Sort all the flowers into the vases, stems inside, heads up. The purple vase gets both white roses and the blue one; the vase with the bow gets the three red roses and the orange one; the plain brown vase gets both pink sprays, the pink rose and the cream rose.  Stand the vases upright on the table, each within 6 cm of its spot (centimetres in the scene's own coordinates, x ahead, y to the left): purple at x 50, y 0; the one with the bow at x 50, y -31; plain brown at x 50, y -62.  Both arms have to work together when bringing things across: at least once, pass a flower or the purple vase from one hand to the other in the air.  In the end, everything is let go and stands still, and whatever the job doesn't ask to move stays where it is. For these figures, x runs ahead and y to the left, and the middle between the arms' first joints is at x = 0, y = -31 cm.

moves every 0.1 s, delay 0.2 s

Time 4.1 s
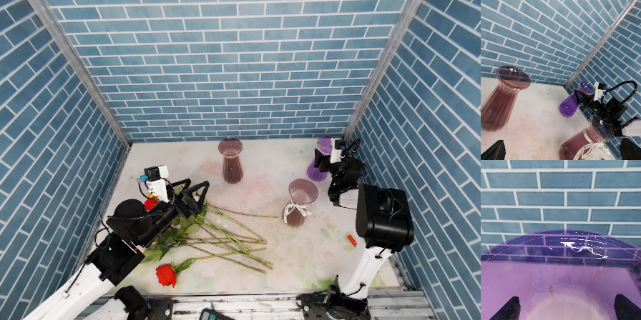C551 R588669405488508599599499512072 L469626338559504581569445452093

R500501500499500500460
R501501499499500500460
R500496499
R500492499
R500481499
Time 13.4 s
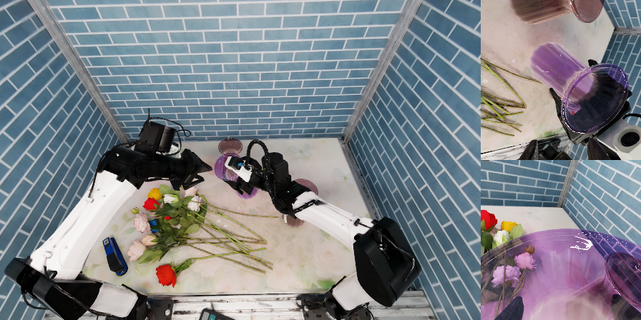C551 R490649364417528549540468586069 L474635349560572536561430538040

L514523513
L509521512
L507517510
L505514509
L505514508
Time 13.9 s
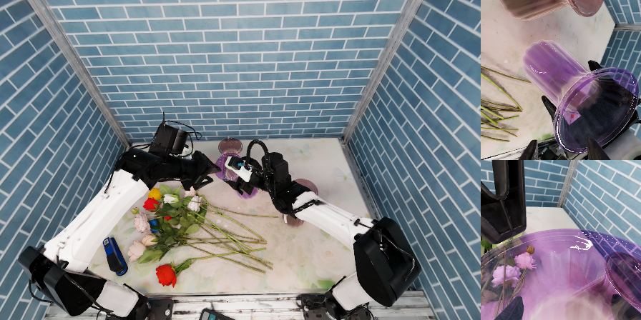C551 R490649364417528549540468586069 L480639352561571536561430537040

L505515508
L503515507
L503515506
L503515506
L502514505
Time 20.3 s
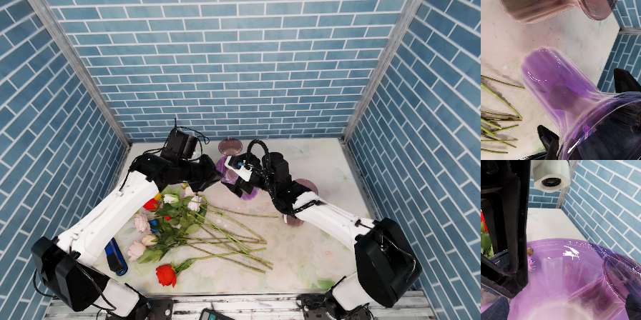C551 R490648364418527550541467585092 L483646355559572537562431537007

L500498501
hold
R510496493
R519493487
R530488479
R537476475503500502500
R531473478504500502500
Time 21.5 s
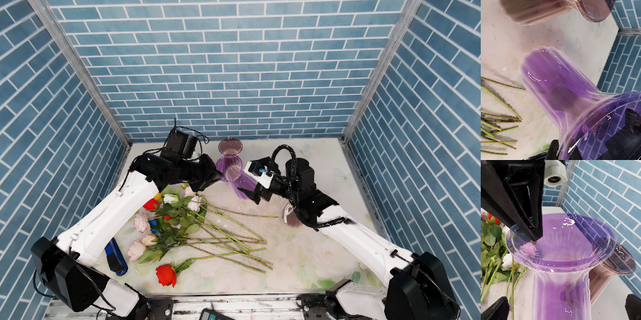C551 R504644355418527550541467585092 L483646355559572537562430537007

R498501504499503502500 L466501509491488510494
R495505515500509506500 L455506513487483513494
R493508526500514509500 L450516515484480515494
R494506523500513508500 L461528510482483513494
R494502528502517511500 L463533510481482512494
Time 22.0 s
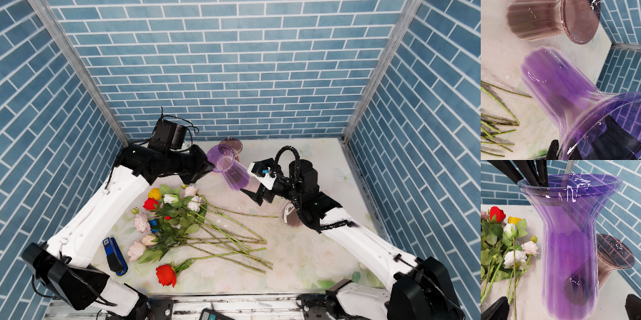C551 R506644354418527550542469585092 L477637357554572544560430539007

R494496533504520514500 L462532512480481510494
R495494528504517512500 L469527511483484508494
R496498531503519513500 L468522519486482506494
R497495534505521515500 L468521524488481505494
R494498537505523517500 L468524531488479503494
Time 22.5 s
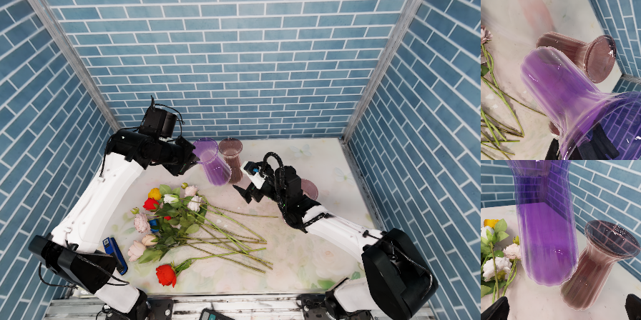C551 R501654362425524561556476579092 L463636364539579546556439556007

R495501538505524518500 L467528537488478503494
R500489530506520516500 L474532527488483503494
R500481530508520517500 L472536524487483504494
R498475531509520518500 L469538522487482503494
R497476529509518516500 L471535520488484503494
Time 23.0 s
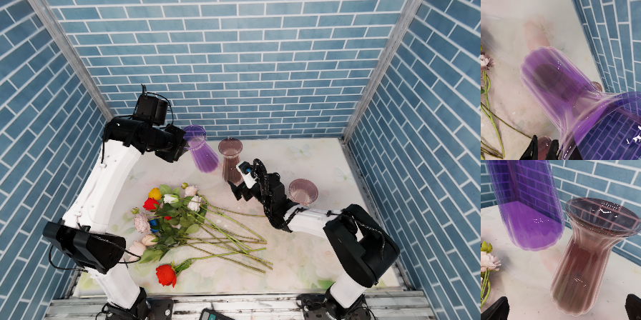C551 R498666373439520576575485564092 L453635376529580553542440568007

R498483527508517516500 L464537520488482504494
R500485526507518516500 L459539519487480504494
R499483525507517515500 L461538516487482504494
R499482520507514513500 L457540512486481504494
R501480515507512512500 L453542507484480504494
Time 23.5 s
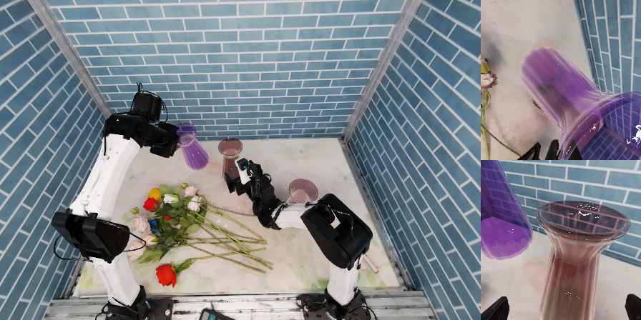C551 R495669382451512587586492550092 L443639384520582554530442576007

R502479513507510511500 L456542503484481504494
R502479509506507509500 L454543502483480504494
R501479507505505508500 L453543499483480504494
R501479505505504507500 L456542497483481503494
R500479505505504506500 L461545495483483503494
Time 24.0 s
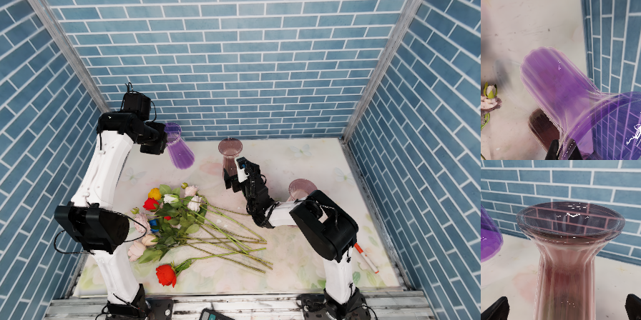C551 R495670385459507591591496542092 L429643389510584553515446583007

R500480505505504506500 L468546493483486503494
R500480505505503506500 L475546492484488503494
R500483504505503505500 L483543491485491503494
R500490502503502503500 L487546491485493503494
R500497500 L489548491485494502494
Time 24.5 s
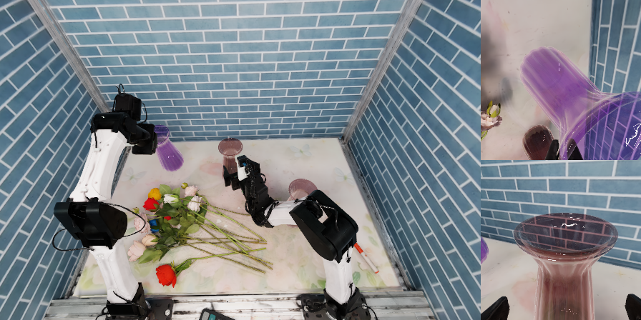C551 R495667386461503592592499539092 L419647390503586551503449586007

L489548491486494503494
R500502500 L489545491487494503494
R500502500 L489542490488494503494
R500502500 L489537490489495503494
R500502500 L489535489490495503494
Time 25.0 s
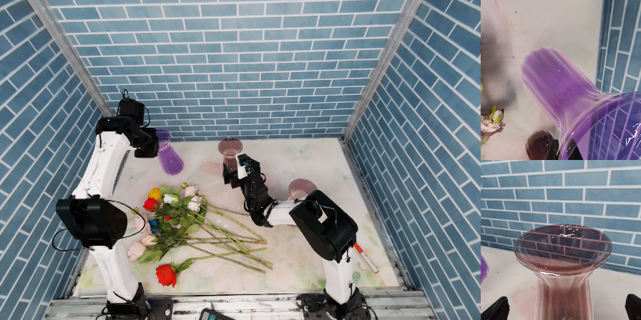C551 R495664387462500593593500538092 L419654391502588548502452588007

L489530488490495503494
R500502500 L489526487490495503494
L489521486490495503494
L489521486490495503494
L489521485490495503494
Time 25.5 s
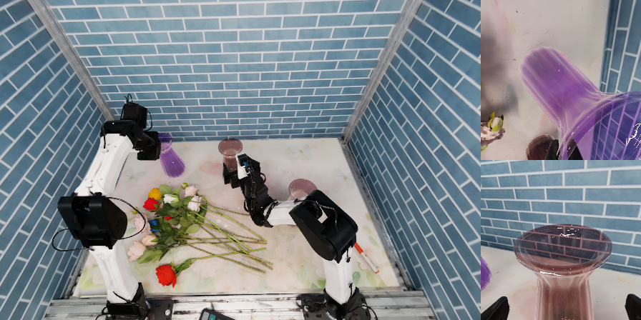C551 R495665387462500593593500538092 L418658392502588547502453588007

L489521485490495503494
L489521485490495503494
L491517486491496502494
L494512489493497502494
L498508493495499501494
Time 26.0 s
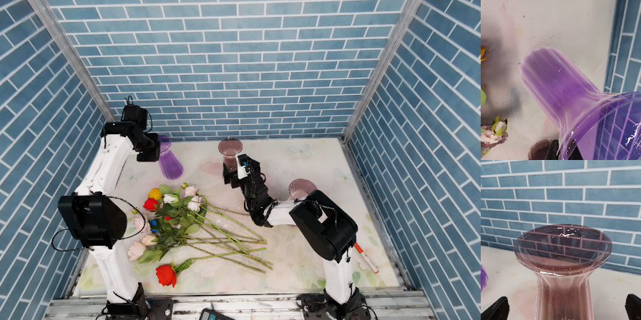C551 R495665387462500593593500538092 L417660390500590544500456590007

L501506496497500500494
L502505498
L502505500
L502504500
L502503501
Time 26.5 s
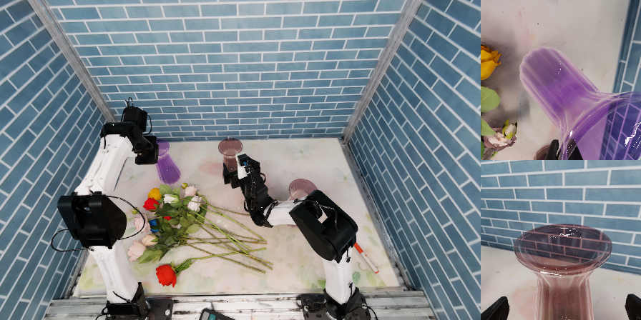C551 R495665387462500593593500538092 L415662388497592540499460592007

L502503501
L502503500
L502503500
L501503500
L501503500
L501503500
L501503500
L501502500
L501502500
R498502506502500501500 L501502500499500500530
R495504511504500501500 L501502500499500500530
R490505522506500502500 L500503499498500500521
R487499530508499503500 L500506493496500500500
R488491536508500504500 L499499489495500500500
R489487537507500504500 L500493486495500500500
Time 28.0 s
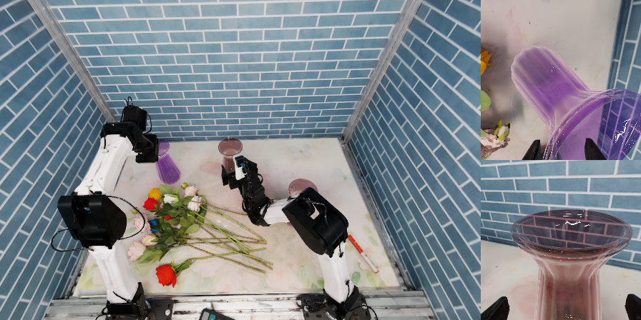C551 R492671390461502592592499539092 L415661390498590544499456590036

R491487530505500503500 L499481479497503502500
R492492524503499501500 L499474474498506503500
R495498516 L499475467499513506500
R496501512 L499474465503518509500
R498501508 L498479464504522511500
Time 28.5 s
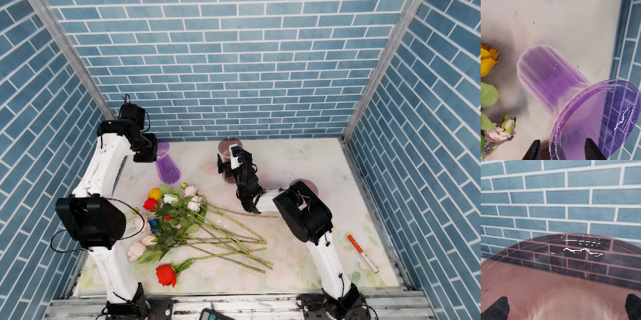C551 R488668403462494592592500538092 L416657387498591542501458591036

R499500506 L497486466505524513500
R500498504 L496491473506526513500
R501498504 L496494475507526514500
R501497503 L496492476508526514500
R501497503 L497491476509527514500
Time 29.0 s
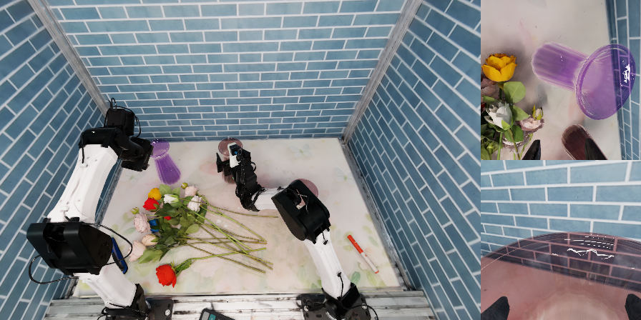C551 R486670405461495592592500539092 L415649374500588548528454584036

R501497503 L497489476510527513494
R501498502 L498491476510527514494
R500499501500501500460 L499493476509527514495
R500500500500500500460 L500494476509527514500
R500500500500500500460 L500494476510527514500
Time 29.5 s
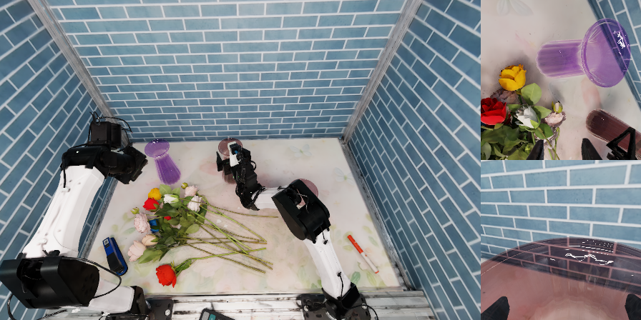C551 R486669406461494592592499539083 L414646364503583556557452567030

R499500499500500500460 L501495475510527514500
R499500499500500500460 L502496475510527514500
R500500499500500500460 L503496476510527514500
R500496499 L503497476510527514500
R500491499 L504498475511527514500
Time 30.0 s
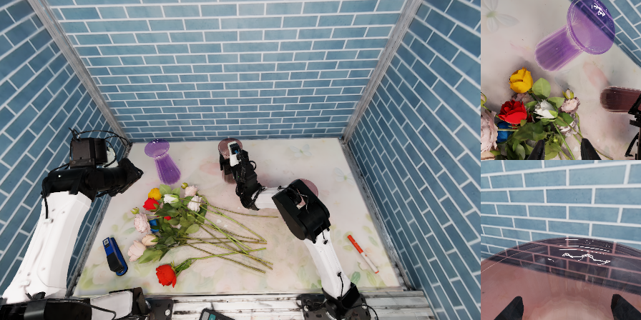C551 R487669406461495592592499539070 L414643354509577563580456541029

R499480499 L504499475511527514500
R499470499 L506499475511528514500
R500466499 L507499475511528514500
R501462498 L508501474510528514500
R502462498502500502490 L510504472509528514500
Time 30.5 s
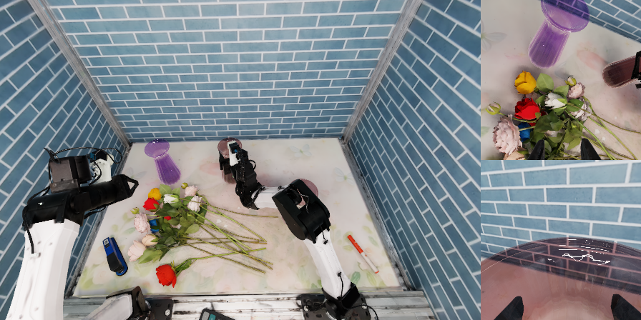C551 R486669406461496592592499539070 L414640344517570569593466511029

R502463497504500503490 L511505471509528514500
R502463497505500504490 L512507471509528513500
R501462497505500504490 L513507473508526512500
R502462497505500504490 L513507478506522509500
R502463497505500504490 L513508482505520508500
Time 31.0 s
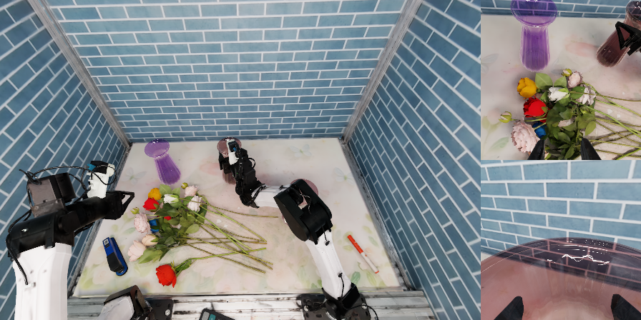C551 R486669406461500592592498539070 L415638334525564572597483481029

R502463497506500504490 L511509485504517506500
R501464497507500505490 L510509486503515505500
R501464498508500506490 L510508487502513504500
R501465498509500507490 L509507488502512503500
R502466499509500507490 L509508488502511502500
